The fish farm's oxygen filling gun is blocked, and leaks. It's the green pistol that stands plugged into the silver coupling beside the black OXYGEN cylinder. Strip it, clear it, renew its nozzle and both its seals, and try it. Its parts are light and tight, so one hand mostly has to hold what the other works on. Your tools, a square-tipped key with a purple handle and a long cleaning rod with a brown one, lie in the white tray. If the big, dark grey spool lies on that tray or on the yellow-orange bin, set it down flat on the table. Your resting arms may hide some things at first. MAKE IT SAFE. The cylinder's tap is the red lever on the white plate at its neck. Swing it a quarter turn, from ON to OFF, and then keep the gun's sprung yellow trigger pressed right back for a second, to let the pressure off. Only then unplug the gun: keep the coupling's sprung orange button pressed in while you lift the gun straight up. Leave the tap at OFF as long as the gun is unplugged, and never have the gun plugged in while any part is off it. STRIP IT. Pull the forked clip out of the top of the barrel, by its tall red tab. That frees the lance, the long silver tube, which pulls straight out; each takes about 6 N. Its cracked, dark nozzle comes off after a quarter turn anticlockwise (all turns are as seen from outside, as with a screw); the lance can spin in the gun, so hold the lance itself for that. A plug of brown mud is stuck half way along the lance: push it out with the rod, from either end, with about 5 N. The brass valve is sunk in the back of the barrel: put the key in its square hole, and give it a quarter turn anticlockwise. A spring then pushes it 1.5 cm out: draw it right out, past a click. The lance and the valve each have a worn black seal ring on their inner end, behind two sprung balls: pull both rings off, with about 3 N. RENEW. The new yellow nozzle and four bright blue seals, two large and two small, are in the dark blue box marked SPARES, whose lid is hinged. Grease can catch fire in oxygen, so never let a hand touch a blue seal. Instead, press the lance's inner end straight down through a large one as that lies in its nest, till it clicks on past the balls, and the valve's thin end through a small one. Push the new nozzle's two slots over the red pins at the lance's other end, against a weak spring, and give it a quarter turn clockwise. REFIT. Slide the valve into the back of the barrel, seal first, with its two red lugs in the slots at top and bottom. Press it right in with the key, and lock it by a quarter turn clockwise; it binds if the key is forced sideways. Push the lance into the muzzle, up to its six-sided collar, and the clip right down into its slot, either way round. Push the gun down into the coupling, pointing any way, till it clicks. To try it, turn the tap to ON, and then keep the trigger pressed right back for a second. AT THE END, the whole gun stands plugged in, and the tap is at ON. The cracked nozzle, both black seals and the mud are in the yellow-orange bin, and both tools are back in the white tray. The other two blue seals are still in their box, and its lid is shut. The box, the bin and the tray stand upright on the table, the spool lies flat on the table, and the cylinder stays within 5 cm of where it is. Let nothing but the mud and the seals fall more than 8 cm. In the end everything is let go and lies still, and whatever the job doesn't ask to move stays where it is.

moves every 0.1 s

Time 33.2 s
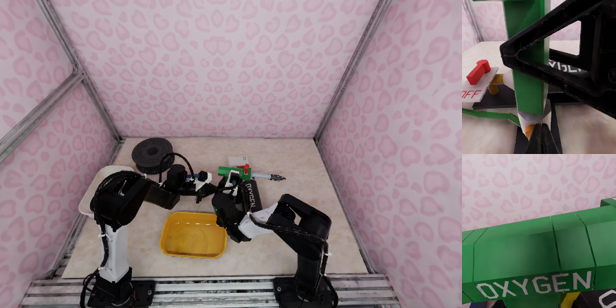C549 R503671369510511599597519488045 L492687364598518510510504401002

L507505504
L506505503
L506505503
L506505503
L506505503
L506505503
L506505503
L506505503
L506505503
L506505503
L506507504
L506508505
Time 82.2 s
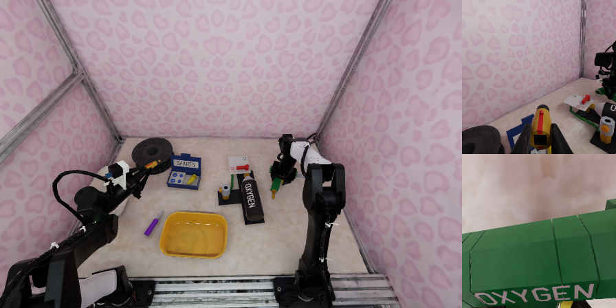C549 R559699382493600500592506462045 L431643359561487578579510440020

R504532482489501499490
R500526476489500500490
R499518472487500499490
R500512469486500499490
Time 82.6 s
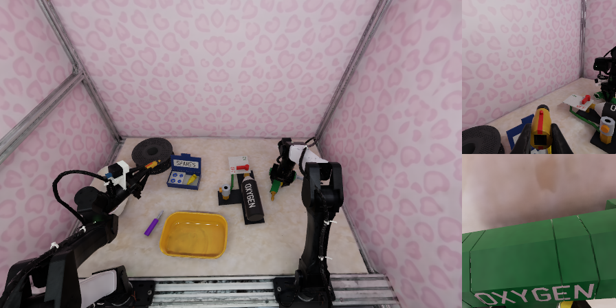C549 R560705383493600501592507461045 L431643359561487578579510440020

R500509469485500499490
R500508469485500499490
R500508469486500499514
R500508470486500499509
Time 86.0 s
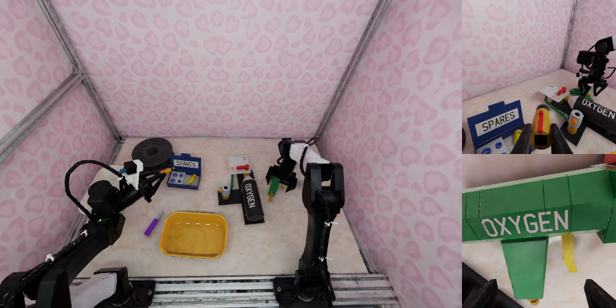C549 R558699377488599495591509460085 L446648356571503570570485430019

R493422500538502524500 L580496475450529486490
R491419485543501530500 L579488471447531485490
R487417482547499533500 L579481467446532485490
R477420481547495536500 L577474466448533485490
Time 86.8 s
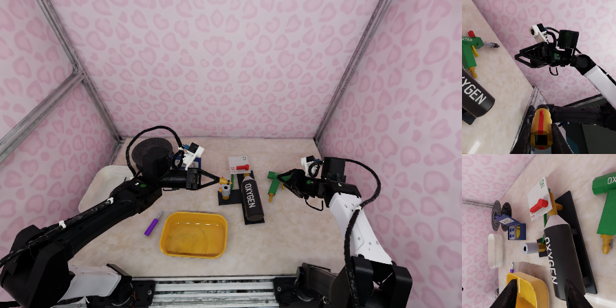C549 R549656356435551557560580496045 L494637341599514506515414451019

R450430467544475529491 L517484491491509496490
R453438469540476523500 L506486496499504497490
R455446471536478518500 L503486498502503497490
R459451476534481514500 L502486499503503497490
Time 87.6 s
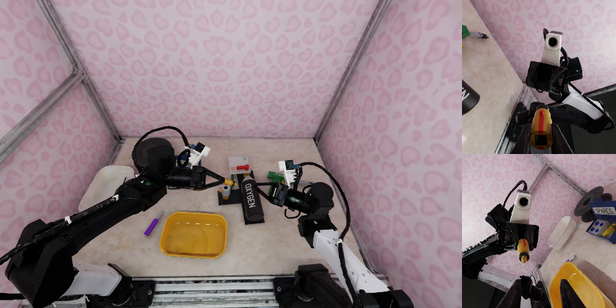C549 R519638338406495533515581556038 L497634339599512501511411455019

R464482482519487506500 L501493499502502498490
R480487490514494504500 L501498499
R493490497510499503500
R501490502508503503500
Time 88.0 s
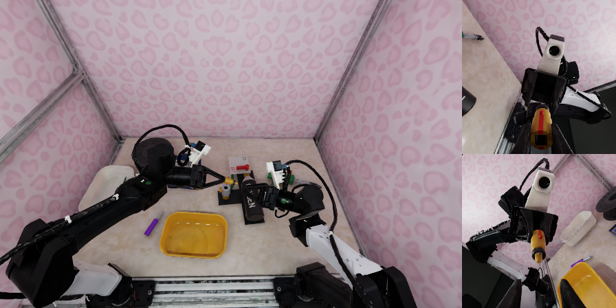C549 R511636334403490521506576564038 L497633339599511500509412454019

R502492503507504502500
R502493503506504502500
R502494503505503502500
R501495502505503502500
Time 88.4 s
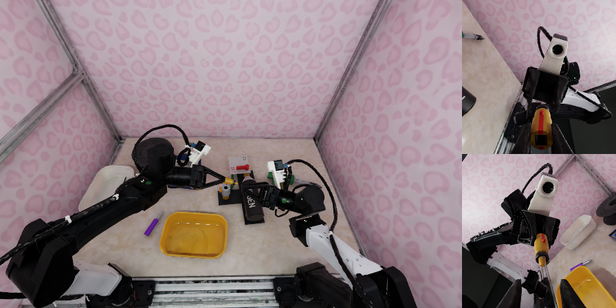C549 R512635334403488522506574567038 L497633339599511500509412454019

R501497501503502501500
hold
hold
hold
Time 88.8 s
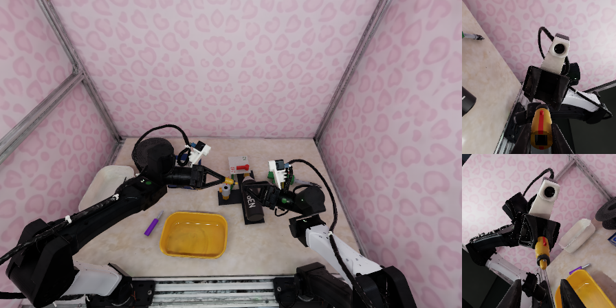C549 R512634335404487524507573568038 L497633339599511500509412454019

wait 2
R493496504503499501500
R486493508506499502500
R483495510504499501500
R485493512503500501500
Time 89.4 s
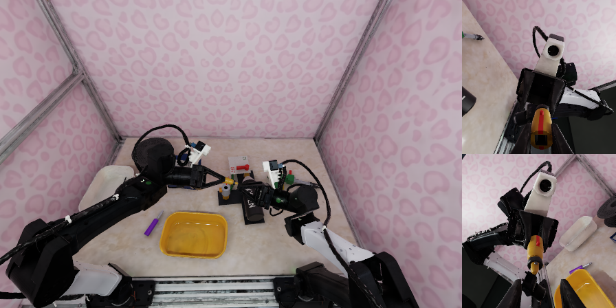C549 R508637336403487522505573568038 L497633339599511500509412454019

R488487510503501501500
R489487508
R492489505502500501500
R495492503501499500500
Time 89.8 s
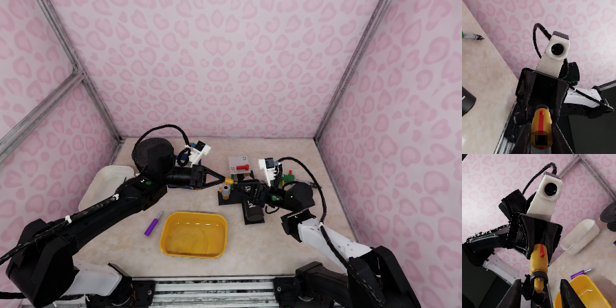C549 R505635336403486521504572569038 L497633339599511500509412454019

R498494504
R498493503
R498493503
R498493503
R498493503501499500462
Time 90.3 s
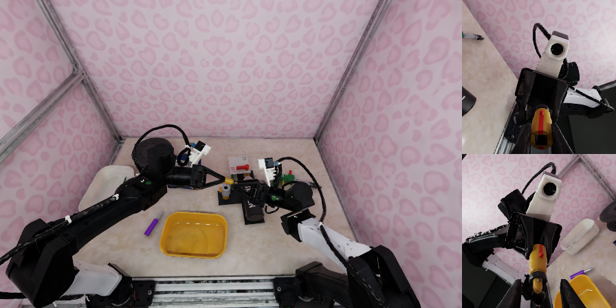C549 R505635337403486521505572569027 L497633339599511500510412454019

R498493503501499500462
R499495502500499500484
R499497501500499500486
R500497500501499500486
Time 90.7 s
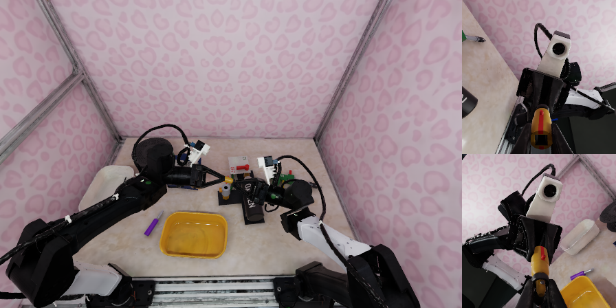C549 R504634337403486521505572569015 L497633340599511501510412453019

R500497500501499500486
R500497499 L500500498
R500497499 L501500498
R500497499 L501501498
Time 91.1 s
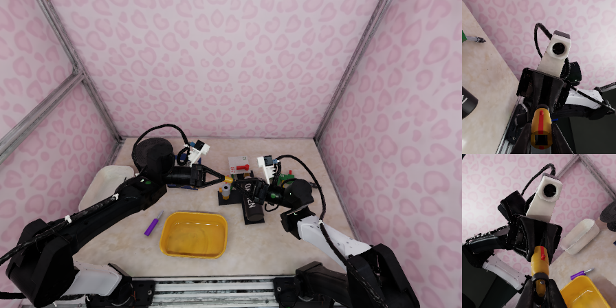C549 R504634338403487520504572569015 L497633340599510501510412453019

R500497499 L501501498
R500498499 L501501498
R500498499 L501501498
R500498499 L501501498
R500498499 L500501498
L500502498
L500502498
L500502498
L500501498
L500501498
L500502498
L500502498
R502499499 L500501499
R503499498 L499501500
R506499496501499501490 L498500502500499500490
R509498494 L498500504
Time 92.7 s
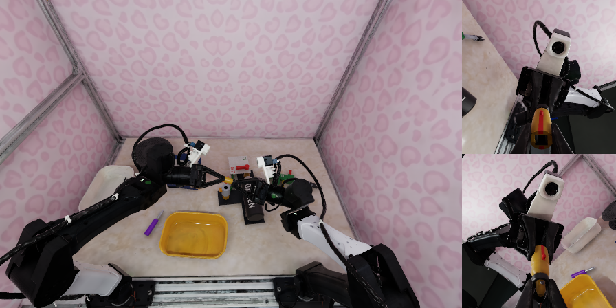C549 R504634337403487518503572569015 L497633339599510500509412453019

R513501493501499501490 L498501504500498501490
R517504492501500500490 L498503504500497502490
R518514494501500497490 L494505510500495504490
R517523497499500494490 L490506515501492506490
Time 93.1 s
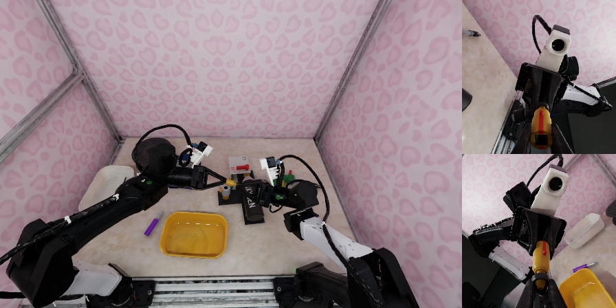C549 R507634334402488514501570571015 L498633338599512497509412454019

R504538495497497488490 L481489527507487509490
R492553490494493482490 L473473537513483511490
R481565487492490477490 L470451543520481508490
R476571487492490473490 L471442543524481505490
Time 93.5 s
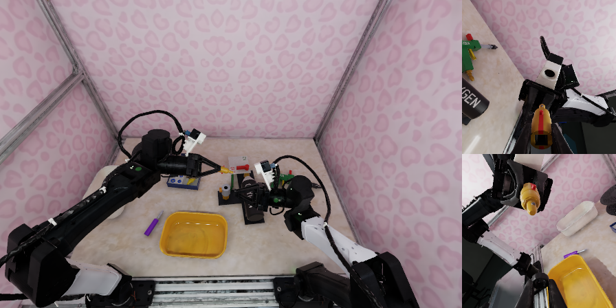C549 R505643332400501507506567574015 L492624346598519509521417448019

R474577484495488469490 L479457530518486502490
R474585482497487464490 L486471520513490500490
R472593479500483459490 L491486515508493500490
R472597475504480456490 L492489514507494499490
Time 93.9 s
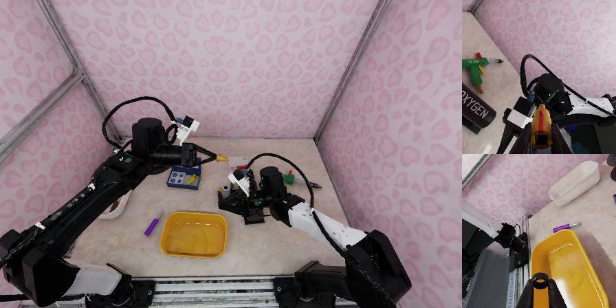C549 R491659329405530492512559580015 L490617348597520514524421443019

R472598473504478455490 L493488514508494499490
R475597471503477454490 L493487515508494499490
R477590472502478456490 L493487515508494499490
R479582473501479459490 L493487515508494498490
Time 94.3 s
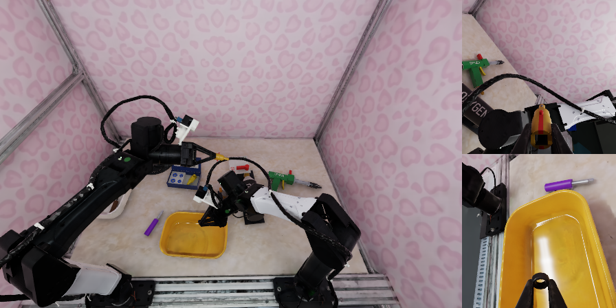C549 R475682323427563475510546588015 L489616349597519516525422442019

R488564476499485468490 L494490513507494499490
R497548480497490475490 L497494509506496499490
R509530486495496484490 L499495505504498499490
R512518490494499490490 L500495503503499499490
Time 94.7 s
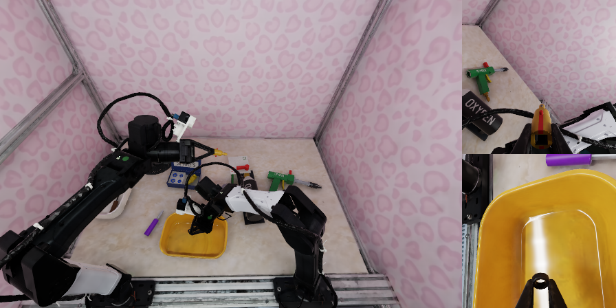C549 R467692320441575471507541591015 L488614352596518521527425440019

R516515490493500492490 L500497501
R516515489493500492490
R516515489493500492520
R516515489493500492520
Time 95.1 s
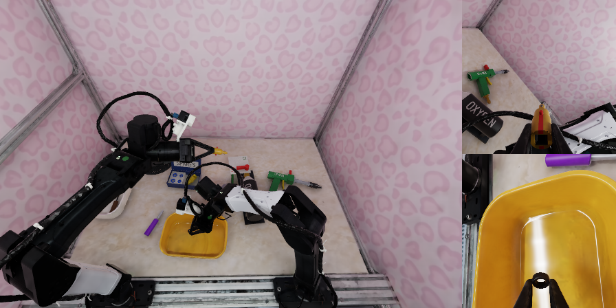C549 R467692320441575471507541591025 L488614352596518521527425439019

R516515489493500492516
R516515489493500492500
R515514489493500492500
R513513491494500493500
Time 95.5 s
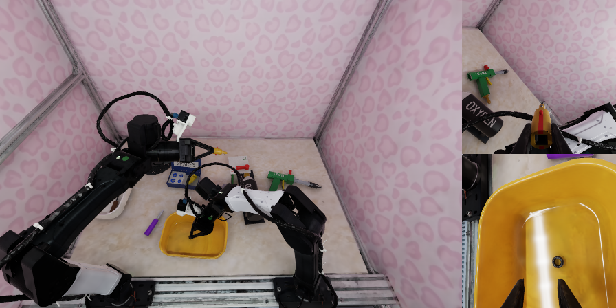C549 R468693319443576469508543590033 L488614352596518521527426439019

R511511492495500495500
R507508494497500497500
R504504496
hold
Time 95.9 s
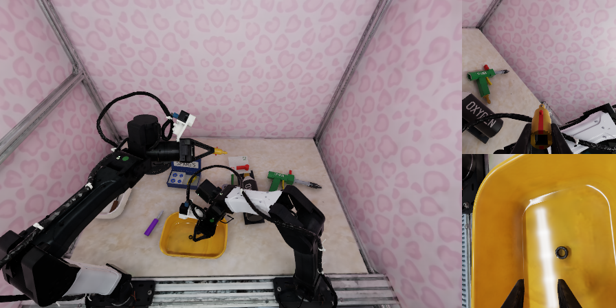C549 R471696317446578467510545589033 L488614352596518521527426439019

hold
hold
R507488499498502497500 L493515505503497507490
R515477497496504494500 L485530512507494514490
R532470499495511491500 L471552520511491526490
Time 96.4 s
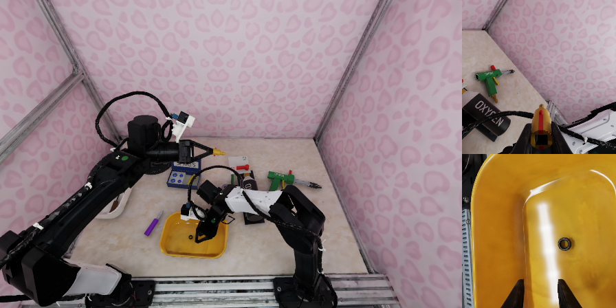C549 R474696315450579464514548587033 L486617354594522525533431436019

R543461503497516491500 L460568526512489535490
R561455506498523489500 L452579528513493543490
R576459503497527485500 L448585528513497548490
R584465506495530482500 L446587526511505551490
